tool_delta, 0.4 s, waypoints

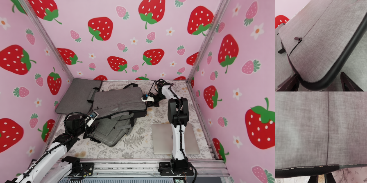R 63 816 515, -65 75 -10, -14 1 99, 12. L -321 767 371, 29 59 75, 74 36 -57, 70. Camera 879, -2 78 63, 100 2 0

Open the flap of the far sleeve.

R503499502501501499488 L505507513526487476499
